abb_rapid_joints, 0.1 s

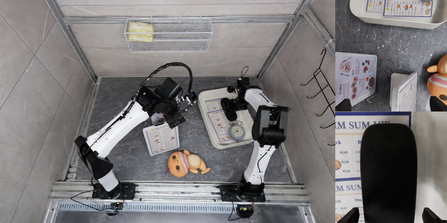R joints -4 122 92 -47 -3 -15, 455 -323 48, 21 5 -98, 21 -98 -1, 74. L joints -45 98 106 -68 3 24, 289 7 280, 32 -39 -86, -91 -39 -16, 91. Camera -104 28 932, 52 3 -85, 2 -100 -2
T_ROB_R: MoveAbsJ [-3.6,122.3,91.6,-47.1,-3.5,-15.4], vmax, fine, tool0;
T_ROB_R: g_MoveTo 74.0;
T_ROB_L: MoveAbsJ [-44.8,98.2,105.7,-67.7,2.5,23.7], vmax, fine, tool0;
T_ROB_L: g_MoveTo 91.4;

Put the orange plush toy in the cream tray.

T_ROB_R: MoveAbsJ [-1.8,113.8,92.0,-55.6,-4.5,-17.6], vmax, fine, tool0;
T_ROB_R: g_MoveTo 73.6;
T_ROB_L: g_MoveTo 92.3;
